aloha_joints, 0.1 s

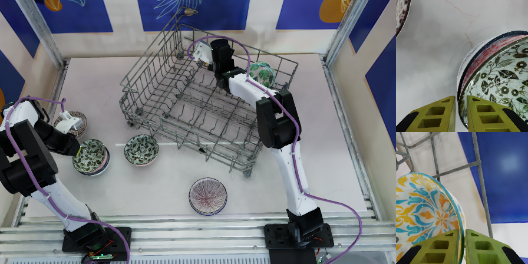R joints 24 140 114 5 22 -59, 657 -92 155, 94 0 -34, 32 -37 87, 4. L joints 30 102 71 -66 16 51, 270 408 76, 2 -30 -96, -33 -90 27, 8. Camera -179 -4 938, 52 0 -86, -2 -100 -1
[0.524, 1.789, 1.234, -1.149, 0.273, 0.894, 0.08, 0.415, 2.452, 1.992, 0.094, 0.384, -1.037, 0.05]

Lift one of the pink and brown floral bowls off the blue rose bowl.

[0.524, 1.789, 1.234, -1.149, 0.273, 0.894, 0.00, 0.415, 2.455, 1.990, 0.088, 0.367, -1.031, 0.00]
